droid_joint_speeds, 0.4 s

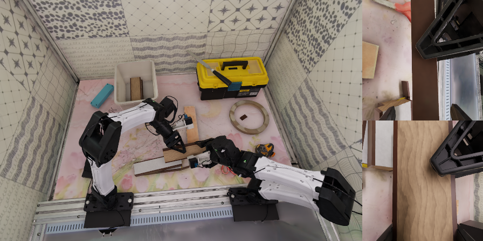R joints 53 52 21 -7 4 -62, 182 -82 116, 52 59 -62, 70 13 71, 60. L joints -38 110 77 -58 51 30, 191 -9 122, -50 -62 -61, -71 -12 70, 61. Camera -158 9 920, 52 -2 -85, -4 -100 0

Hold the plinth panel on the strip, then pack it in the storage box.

[0.00, 0.00, 0.00, 0.00, 0.00, 0.00, 0.80, -0.05, 0.00, -0.07, 0.12, 0.00, -0.08, 0.35]
